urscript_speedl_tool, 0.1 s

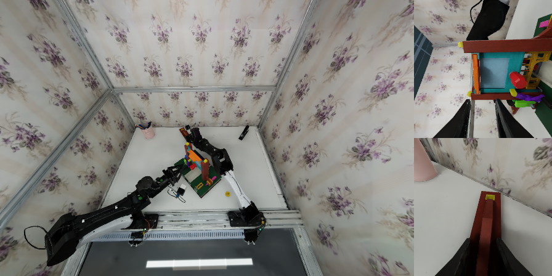R -164 848 737, -56 47 68, 77 1 63, 36. L -136 649 336, 74 -1 67, -1 100 3, 35. Camera 883, 0 76 65, 100 0 0

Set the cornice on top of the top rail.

speedl(in_tool([0.000, -0.003, -0.005, 0.00, 0.00, 0.00]), a=5) # right
rq_move(145) # right
speedl(in_tool([0.000, 0.000, 0.000, 0.00, 0.00, 0.00]), a=5) # left
rq_move(145) # left
